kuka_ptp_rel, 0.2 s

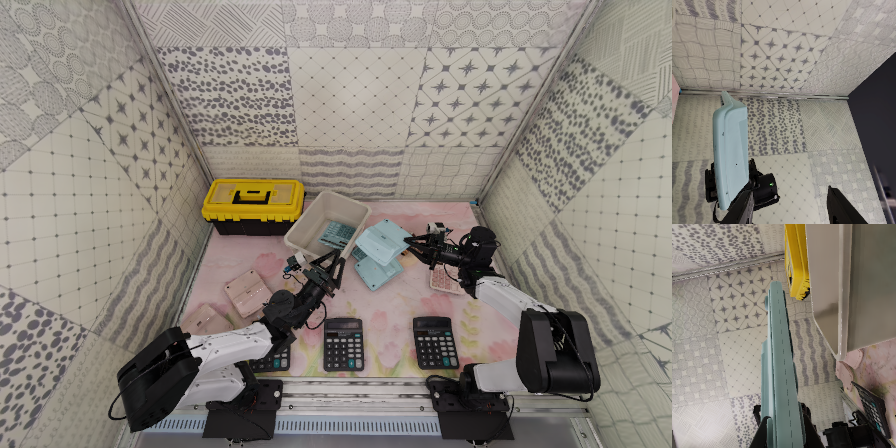R joints 0 82 41 31 -68 90, 344 -150 241, 38 92 -6, -17 1 -98, 17. L joints -50 69 21 62 -12 -93, 263 53 284, 78 -58 24, -11 26 96, 46. Camera -116 55 883, 64 1 -77, 1 -100 0

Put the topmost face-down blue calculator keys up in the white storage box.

R: PTP_REL {A1 3.42, A2 3.05, A3 4.76, A4 -1.57, A5 1.86, A6 4.11}
R: GRIP(0.0)
L: GRIP(47.6)
